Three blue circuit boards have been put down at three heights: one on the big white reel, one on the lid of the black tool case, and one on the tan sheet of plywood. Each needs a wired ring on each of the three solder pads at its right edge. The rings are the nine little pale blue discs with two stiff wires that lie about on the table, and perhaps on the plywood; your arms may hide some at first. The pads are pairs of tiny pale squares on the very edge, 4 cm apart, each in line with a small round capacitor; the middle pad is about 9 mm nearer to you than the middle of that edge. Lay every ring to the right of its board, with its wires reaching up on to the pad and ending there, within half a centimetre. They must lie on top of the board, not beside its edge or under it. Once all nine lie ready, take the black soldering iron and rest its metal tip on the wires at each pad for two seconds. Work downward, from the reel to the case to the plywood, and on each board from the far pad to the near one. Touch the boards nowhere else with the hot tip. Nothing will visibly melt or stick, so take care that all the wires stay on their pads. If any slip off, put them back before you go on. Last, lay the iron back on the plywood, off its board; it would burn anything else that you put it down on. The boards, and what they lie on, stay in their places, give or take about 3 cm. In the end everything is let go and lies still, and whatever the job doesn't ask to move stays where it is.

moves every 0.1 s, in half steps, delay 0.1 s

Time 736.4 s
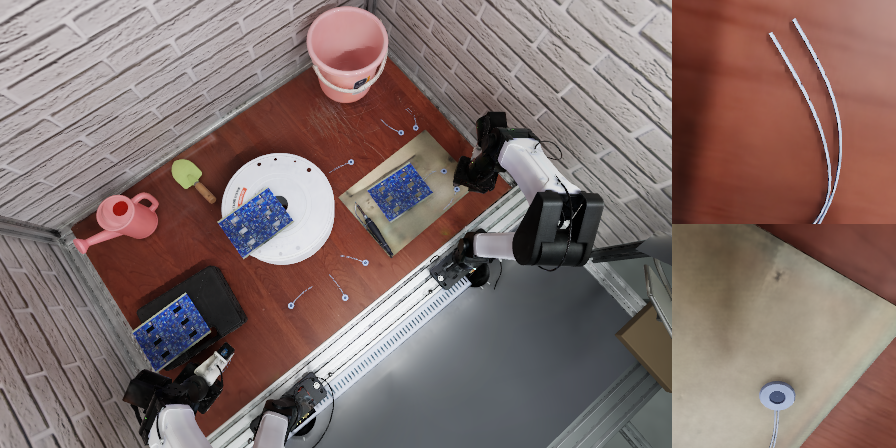C577 R588716328498600494594500466036 L417728199498600497580500440036

R503502516506504498500 L514516499498500494500
R503502516506504498500 L506508500
R503500514506504498500 L502506500
R503500512 L502506500
R502500506 L502506500
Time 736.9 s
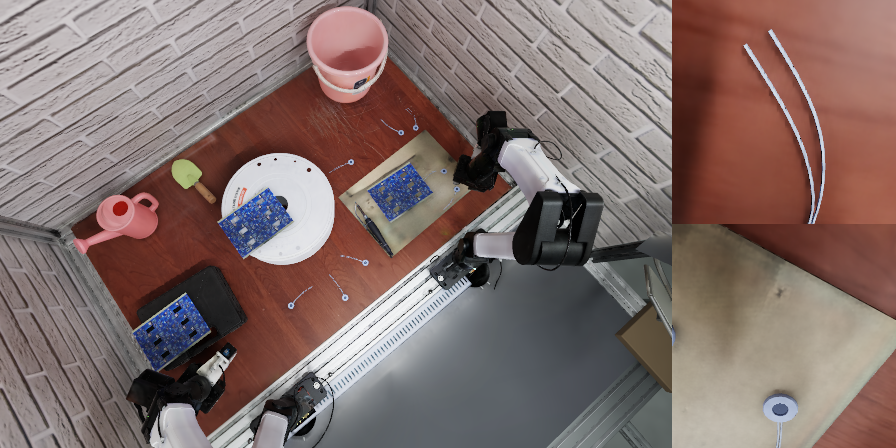C577 R588716330498600496593500465036 L418729199500600496580498440036

L502504500
L502504500
L504506500
L502504500
L502504500
L502504500
L504506500
R496522494 L502504500500500498484
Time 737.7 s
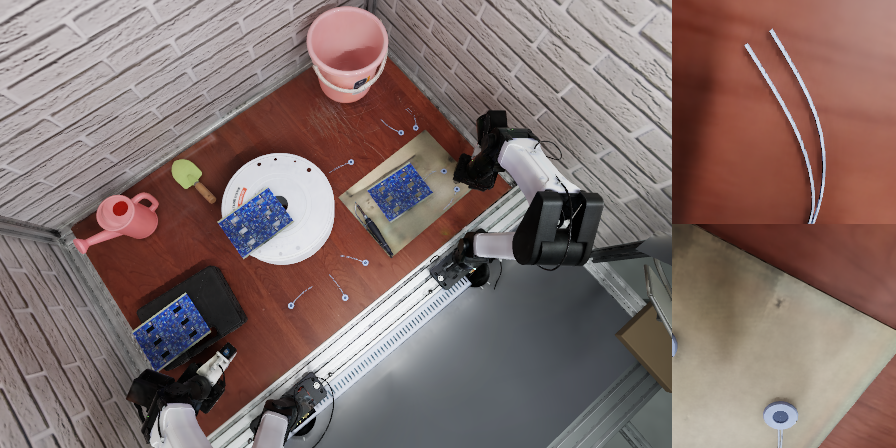C577 R588716331499600497593500464036 L418729199500600496580498441036

R493544490 L502504500500500498484
R493542490 L500504502500500500491
R496532502 L500504504
R497522514506498500500 L500504504
R497520514 L500504502502500500491
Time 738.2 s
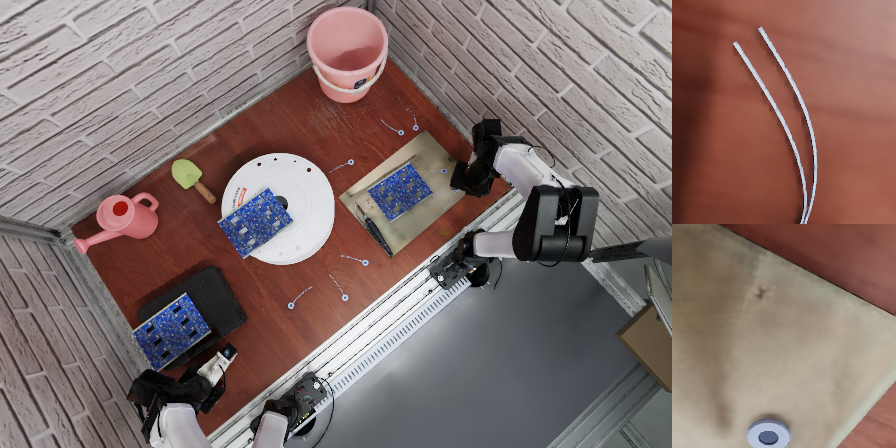C577 R588722328499600495593499463036 L419729198500600495581497441021

R496520506 L500504504502500500491
R496516506 L500504504502502500495
R496512506 L500504504
R496510506 L500496504
R496508504 L500488504
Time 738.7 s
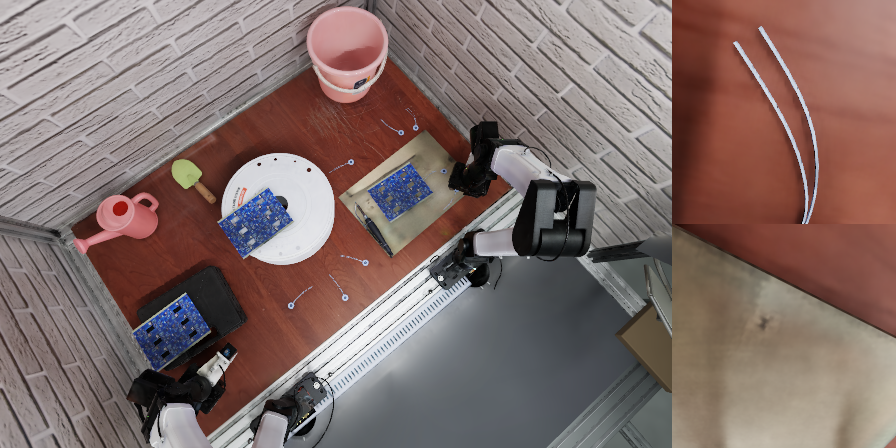C577 R588726329499600496593500463036 L419729198500600495581497441016

R496508502 L500482504502502500506
R496508500 L500476504
R496508500 L500470504
R496510498 L500464504
R496512496 L496458504
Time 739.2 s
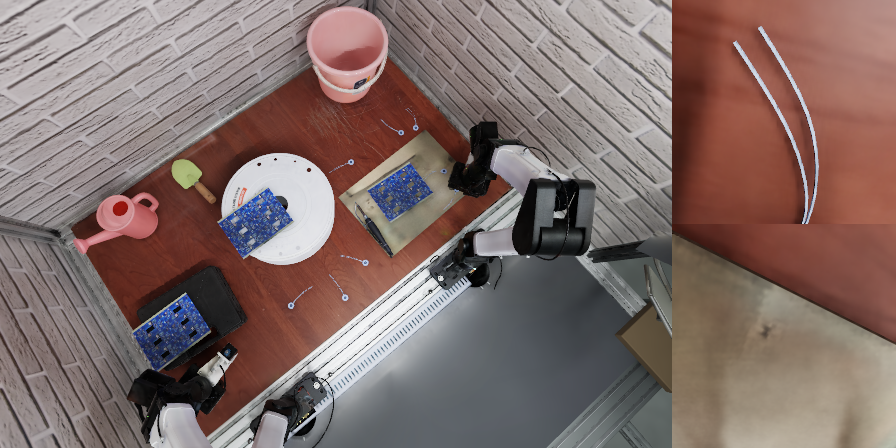C577 R588726329499600497593500463036 L419729198501600494581495441016

R496512498 L492462507
R496512498 L494468506
R496512496 L496474504
R496512496 L494476504
R496512498 L492476507
